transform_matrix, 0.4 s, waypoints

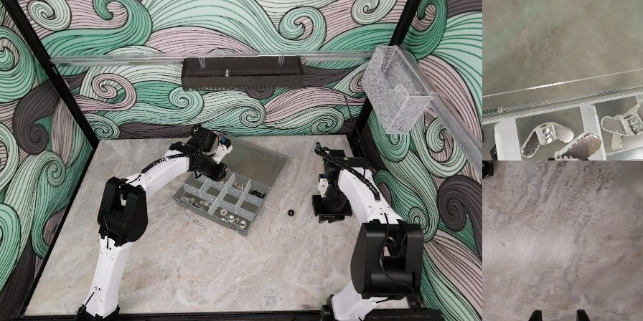R 273 -317 117, -1 1 -100, -3 -100 -1, 25. L 491 6 76, 34 -39 -86, -62 -78 11, 19. Camera -131 -66 881, 65 0 -76, -2 -100 -2
right matrix: 0.999 -0.034 -0.008 0.273 -0.034 -0.999 0.006 -0.317 -0.008 -0.006 -1.000 0.117; gripper: 0.025
left matrix: 0.709 -0.620 0.336 0.491 -0.494 -0.777 -0.390 0.006 0.503 0.111 -0.857 0.076; gripper: 0.019

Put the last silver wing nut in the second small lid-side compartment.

right gripper: 0.024
left matrix: 0.706 -0.621 0.340 0.503 -0.483 -0.774 -0.410 0.001 0.518 0.125 -0.846 0.059; gripper: 0.000
